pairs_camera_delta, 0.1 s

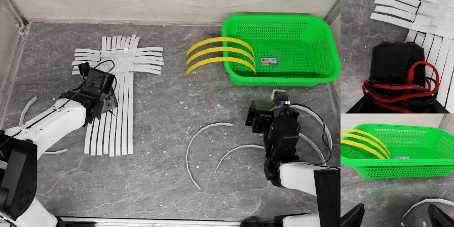R 304 -23 861, 14 -70 70, 99 9 -10, 88. L -236 -44 896, -21 -13 97, 94 -30 16, 67. Camera 859, 1 -40 -92

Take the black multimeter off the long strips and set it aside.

L: position x=-38 y=-52 z=-30 rotation rx=+2.0 ry=+2.8 rz=+4.0 grip=-41
